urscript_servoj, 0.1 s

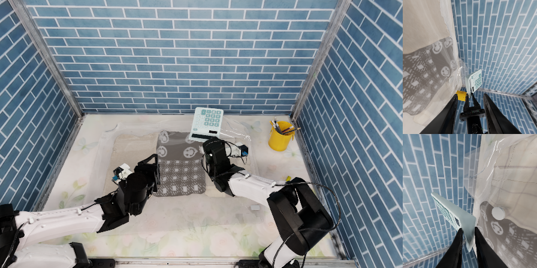R joints 35 90 48 20 32 98, 416 -133 191, 94 0 -33, -33 -7 -94, 20. L joints -54 74 32 26 -42 -103, 304 81 214, 96 -19 -19, 20 1 98, 43. Camera -143 -75 885, 65 -1 -76, 0 -100 1
servoj([0.6052, 1.5717, 0.8303, 0.3415, 0.5633, 1.7137]) # right
rq_move(199) # right
servoj([-0.9371, 1.2839, 0.5515, 0.4601, -0.7286, -1.8005]) # left
rq_move(135) # left

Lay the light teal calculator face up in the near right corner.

servoj([0.4077, 1.4452, 0.9211, -0.1081, 0.4049, 1.6228]) # right
rq_move(255) # right
servoj([-0.9482, 1.2892, 0.5265, 0.4454, -0.7374, -1.8005]) # left
rq_move(133) # left
